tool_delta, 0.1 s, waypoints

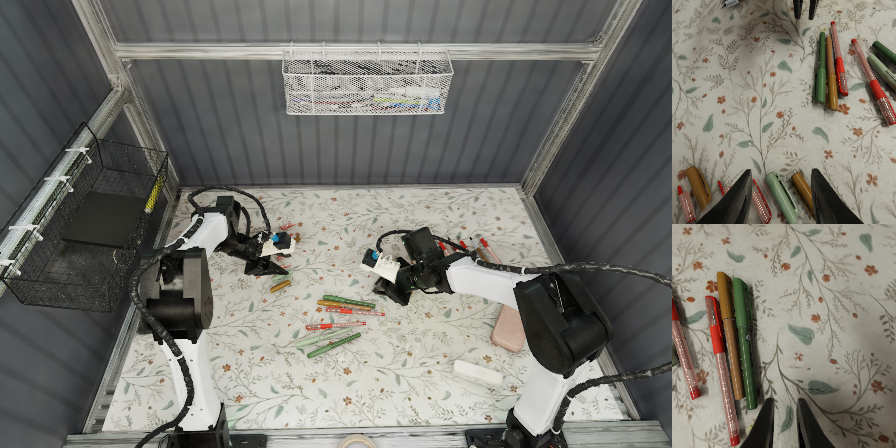R 103 827 485, -59 77 25, 36 -2 93, 19. L -135 784 530, 74 67 6, -7 17 -98, 46. Camera 877, -1 77 64, 100 1 0

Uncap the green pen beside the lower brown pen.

R513478513511502487501 L500500500500500500501
